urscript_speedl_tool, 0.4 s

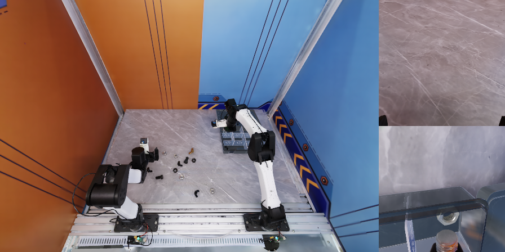R 249 811 656, -4 97 25, 2 -25 97, 15. L -250 805 500, -2 44 90, 100 5 0, 95. Camera 875, 0 76 65, 100 0 0

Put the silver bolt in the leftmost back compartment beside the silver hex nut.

speedl(in_tool([-0.001, -0.001, 0.034, 0.00, 0.00, 0.01]), a=5) # right
rq_move(255) # right
speedl(in_tool([0.000, 0.000, 0.000, 0.00, 0.00, 0.00]), a=5) # left
rq_move(2) # left
